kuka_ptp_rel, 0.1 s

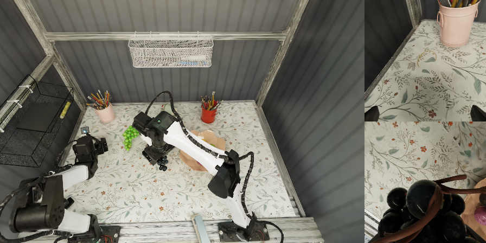R joints 53 120 128 -89 2 10, 255 32 199, 12 11 -99, 70 -72 0, 73. L joints 5 85 31 26 -18 -1, 392 391 106, 81 38 -44, 36 -92 -14, 97. Camera -123 -59 878, 63 -1 -77, -3 -100 -1

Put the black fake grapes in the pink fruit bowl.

R: PTP_REL {A1 -3.62, A2 -1.29, A3 -1.79, A4 0.09, A5 -0.45, A6 -3.73}
R: GRIP(69.4)
